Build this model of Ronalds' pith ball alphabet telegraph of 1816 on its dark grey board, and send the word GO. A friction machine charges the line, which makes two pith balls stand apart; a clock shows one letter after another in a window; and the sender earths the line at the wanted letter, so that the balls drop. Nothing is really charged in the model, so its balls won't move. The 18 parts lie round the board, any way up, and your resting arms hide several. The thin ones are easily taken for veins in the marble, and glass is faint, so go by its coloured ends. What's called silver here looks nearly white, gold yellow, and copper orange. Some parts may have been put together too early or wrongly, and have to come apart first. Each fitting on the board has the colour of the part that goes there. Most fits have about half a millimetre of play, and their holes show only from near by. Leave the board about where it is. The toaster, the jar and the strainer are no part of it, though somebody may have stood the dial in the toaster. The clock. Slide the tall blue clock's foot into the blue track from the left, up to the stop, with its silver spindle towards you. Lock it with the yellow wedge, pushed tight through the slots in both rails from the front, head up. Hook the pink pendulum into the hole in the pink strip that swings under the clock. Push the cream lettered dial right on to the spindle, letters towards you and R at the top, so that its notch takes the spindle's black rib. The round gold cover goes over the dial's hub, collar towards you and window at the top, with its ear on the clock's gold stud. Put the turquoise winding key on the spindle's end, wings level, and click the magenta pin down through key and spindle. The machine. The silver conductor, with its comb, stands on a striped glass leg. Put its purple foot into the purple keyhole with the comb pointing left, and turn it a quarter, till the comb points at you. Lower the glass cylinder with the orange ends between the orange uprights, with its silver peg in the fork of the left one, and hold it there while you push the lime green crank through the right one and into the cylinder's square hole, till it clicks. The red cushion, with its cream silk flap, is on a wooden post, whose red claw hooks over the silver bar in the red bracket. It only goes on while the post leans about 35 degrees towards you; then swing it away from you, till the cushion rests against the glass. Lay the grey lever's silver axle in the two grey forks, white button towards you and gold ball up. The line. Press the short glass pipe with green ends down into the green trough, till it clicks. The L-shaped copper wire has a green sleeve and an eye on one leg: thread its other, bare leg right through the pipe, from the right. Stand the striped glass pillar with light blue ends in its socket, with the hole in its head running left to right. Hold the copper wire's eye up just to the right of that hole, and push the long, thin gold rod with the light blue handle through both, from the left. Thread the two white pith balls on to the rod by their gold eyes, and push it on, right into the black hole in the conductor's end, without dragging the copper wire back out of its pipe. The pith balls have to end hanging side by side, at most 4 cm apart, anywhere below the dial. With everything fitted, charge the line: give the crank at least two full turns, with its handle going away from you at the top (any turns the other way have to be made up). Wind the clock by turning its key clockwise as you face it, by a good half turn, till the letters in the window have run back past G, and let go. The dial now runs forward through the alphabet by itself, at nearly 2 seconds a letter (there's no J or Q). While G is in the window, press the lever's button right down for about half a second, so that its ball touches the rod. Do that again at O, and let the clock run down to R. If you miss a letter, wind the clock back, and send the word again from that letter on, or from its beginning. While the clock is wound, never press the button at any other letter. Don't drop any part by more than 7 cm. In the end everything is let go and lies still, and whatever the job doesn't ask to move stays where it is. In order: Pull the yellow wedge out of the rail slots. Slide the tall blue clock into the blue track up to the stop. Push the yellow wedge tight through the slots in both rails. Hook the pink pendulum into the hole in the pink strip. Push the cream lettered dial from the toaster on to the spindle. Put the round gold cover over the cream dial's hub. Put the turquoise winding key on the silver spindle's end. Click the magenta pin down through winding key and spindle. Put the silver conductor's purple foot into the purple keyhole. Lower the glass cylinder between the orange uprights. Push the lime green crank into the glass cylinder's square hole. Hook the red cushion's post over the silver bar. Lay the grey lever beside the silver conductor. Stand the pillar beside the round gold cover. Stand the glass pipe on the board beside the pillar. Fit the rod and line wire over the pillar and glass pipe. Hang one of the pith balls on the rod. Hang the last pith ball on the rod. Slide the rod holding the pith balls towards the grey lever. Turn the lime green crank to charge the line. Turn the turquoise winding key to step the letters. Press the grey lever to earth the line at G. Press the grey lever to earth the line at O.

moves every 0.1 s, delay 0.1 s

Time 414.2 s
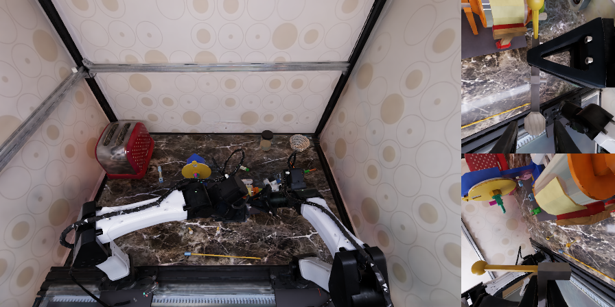C551 R515679335413548514541585466007 L512671319550584518586451486037

L503508500
L502504500
hold
hold
hold
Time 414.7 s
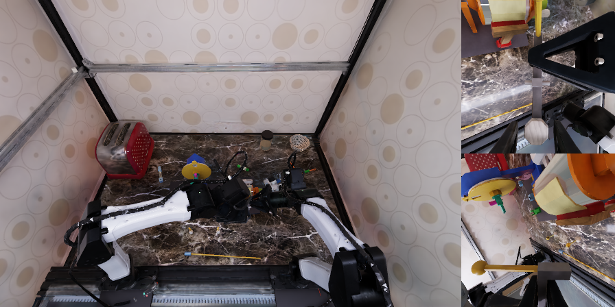C551 R515679335414548514541584466007 L513674319549585517587453486037

L500499500500500500472
L500499501501500500472
L500499501501500500485
L500499501500500500490
L500499501500500500490
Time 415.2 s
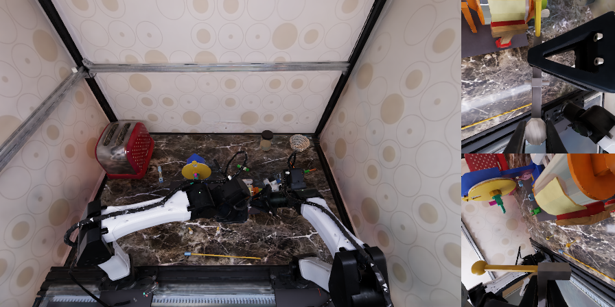C551 R515679335414548514541584466007 L513674319549585517587453486021

L500499501500500500490
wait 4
R500500500499500500514
R500500500499500500512
R500500500500500500510
hold
hold
hold
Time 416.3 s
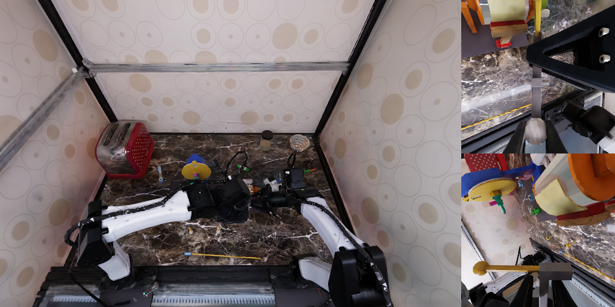C551 R515679335414548514541584466019 L513674319549585517587453486021

R508496498
R515493497500501500500
R518490497
R513491496
R509491493
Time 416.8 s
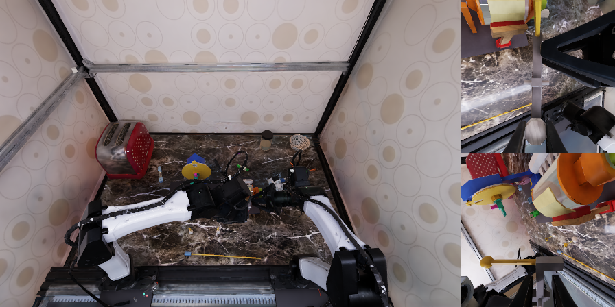C551 R520678336415550516542584465019 L513673319549585517587453486021

R508492492499498502500
R509491494
R508491494500498502500
R507493494499498503500
R506493494499498503500
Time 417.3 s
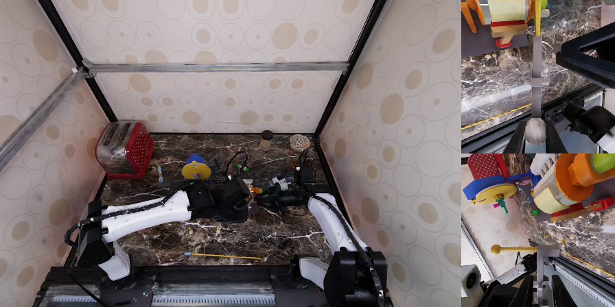C551 R523675335415550516543583466019 L513674319549585517587453486021

R506493495499498503500
R503494495499498503500
R501495496499499503500
R499497496499499503500
R499496497499499503500
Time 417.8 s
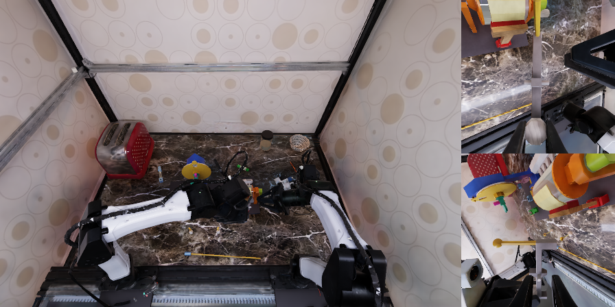C551 R525675334415551515544583466019 L513673319549585517587453486021

R499496498500500503500
R499496498500500503500
R500497499
R500498499
hold
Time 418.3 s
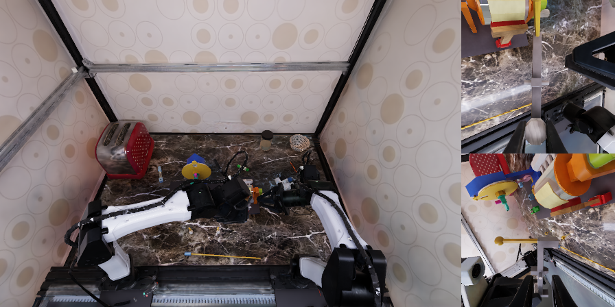C551 R525674333414549515542584465019 L513673319549585517587453486021

hold
hold
hold
R504501500509496495500 L486495496502498503490
R509502500519492491500 L472490492503496507490
R516501502529488486500 L458485495506493510490
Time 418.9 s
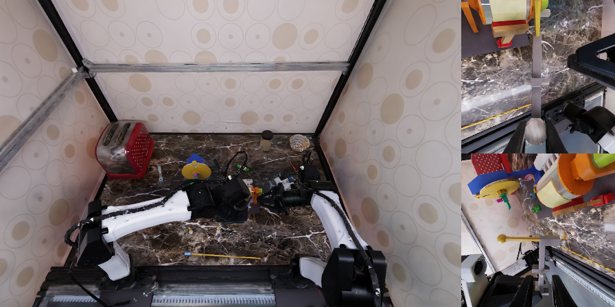C551 R525673333414548515542585469019 L512673319548586518588454486021

R523501505537486483500 L449482499508491512490
R527500507541485480500 L448490512510489514490
R528500507542485479500 L449501521511487517490
R528499507542484479500 L456515533511486519490
R528498507542484479500 L461524541512486520490
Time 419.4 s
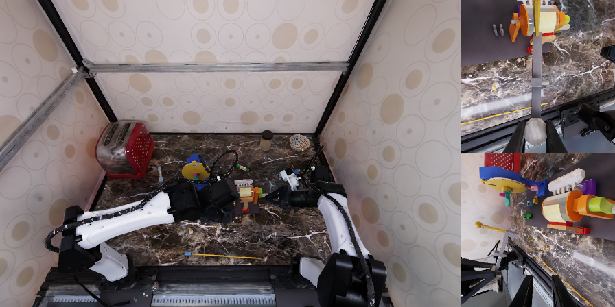C551 R534673335419553526557581514019 L498667320536589530593466489021

R528498508542484479500 L471536548512485520490
R528498507542484478500 L479548550512486521490
R527497507543484478500 L491559546510488519490
R526497506542484479500 L501561543510489516490
R524497506541484480500 L508556536509492512490
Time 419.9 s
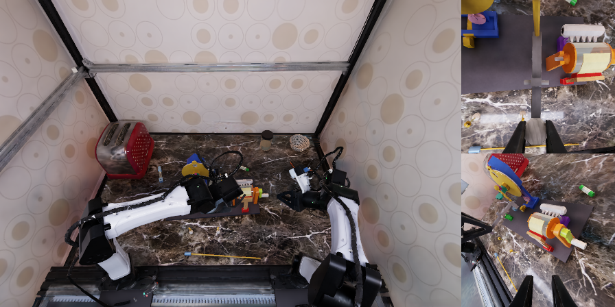C551 R546672339427553542567547557019 L491681336510589544599488502021

R522497505540484481500 L511552530508493509490
R517499504532487486500 L511545523506495507490
R512502502524490490500 L511540519505495505490
R505504500513493495500 L507524514504496503490
R500504499507495498500 L503511510504496501490
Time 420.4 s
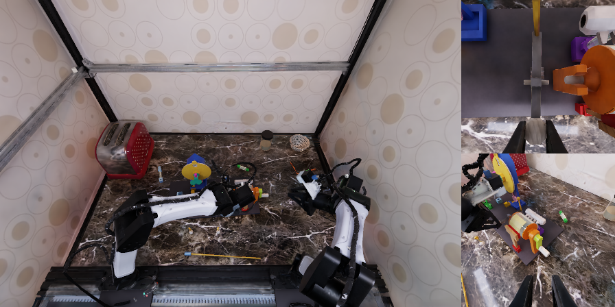C551 R555670341431547555564504577019 L496701343498588547600500505021

R498503499502497500500 L499502507504497500490
R498504499 L498500507504497501490
R498504499498499503500 L496501506503497501490
R498504499497499503500 L495501505503497502490
R498504499497500503500 L496502504502497502490
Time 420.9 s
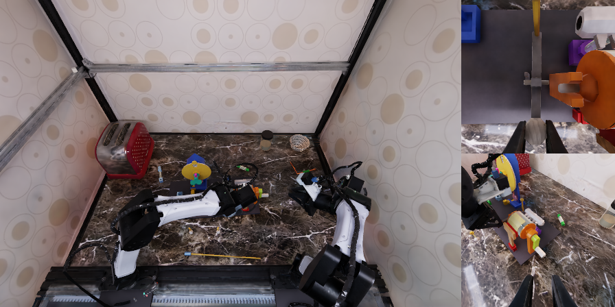C551 R555670341431546555561497579019 L498702345498587549600499506021

R498503498 L496503503
R498501499 L497504501
L497503500
L498502500
L498502499
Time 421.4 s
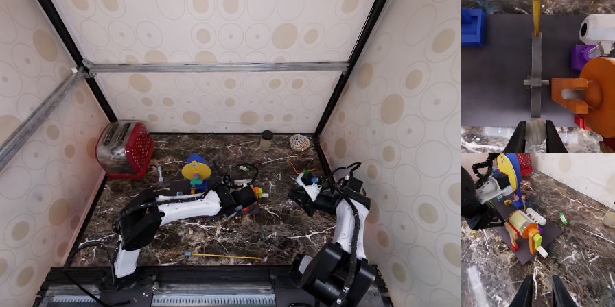C551 R555671341430546554561500579019 L497702345496586551600500508021

L498502499
L498501499
L498501499
hold
hold
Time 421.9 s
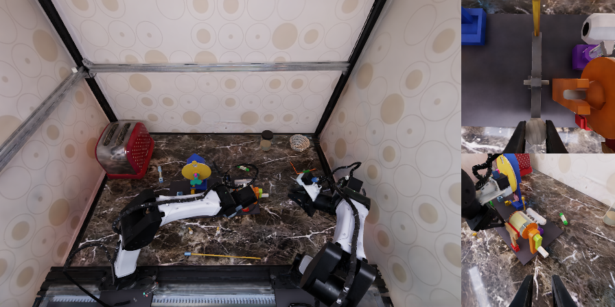C551 R555671341430546554561501579019 L497703345495586551600500508021

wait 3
L499503500
L499506500
L499508500499500500490
L499510500
L499512500498500500490
L500513499
L501513499
L502512498
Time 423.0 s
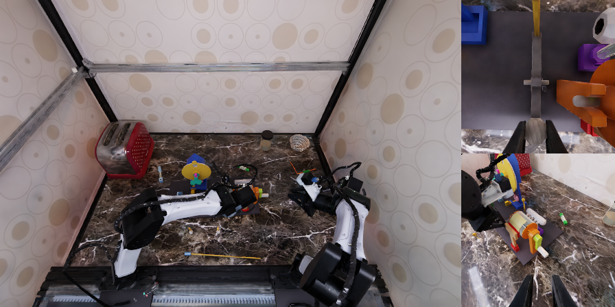C551 R555671341430546554561501579019 L496705346494586550600502509021

L502512498
L502512498
L502512499
L500500500500500500490
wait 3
L502499498499501499490
L505497495499502498490
L505497496
L505498496
L505498495
L505499495
L504500495
L504500495
L503499496
L501498497499501498490
L502498498
L502499499
L503500499
L504500500
L505499498
L507498497
L507499496
L507500495
L505501494
L504501493
L501500495
L499499497
L499500498
L500500498
L501501500
L502501501
L503501498
L505501496
L505501496
L504502496
L504502496
L504502496
L504502496
L504502496
L504502497
L503502497
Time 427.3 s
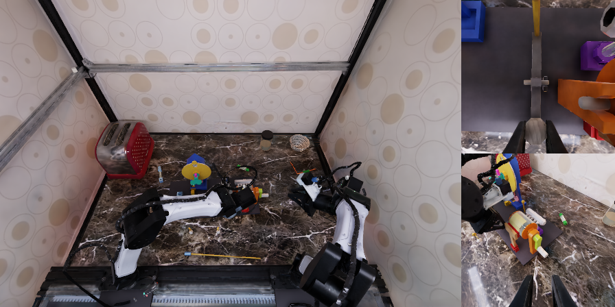C551 R555671341430546555561500579019 L496707346494586550600502509021

L503501498
L502499499
hold
hold
hold
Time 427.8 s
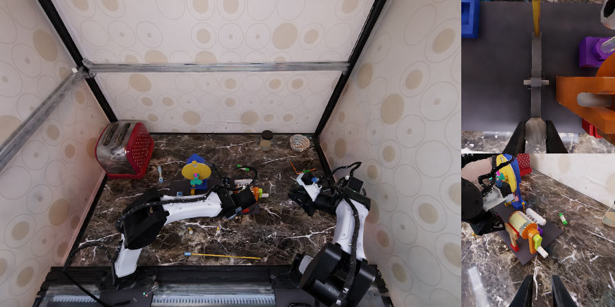C551 R555671341430546555561500579019 L496708345495587549600500509021

L500498501
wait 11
L500501500
L500503500
L499505501
L498507502
L498509502
L499512501
L499514501
L499515501
L499514501
L499514501
L499513501
L499513501
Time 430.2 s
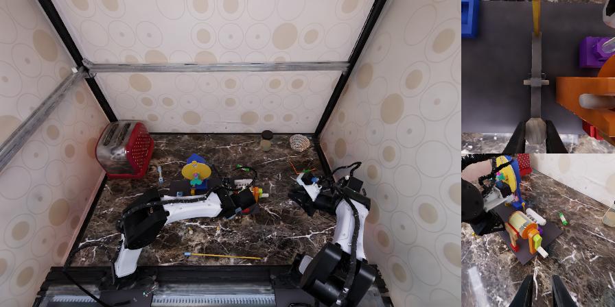C551 R555671341430546555561500579019 L496708345496587549600500509021

L499512501
L499512501
L500510501
L500508501
L500505500
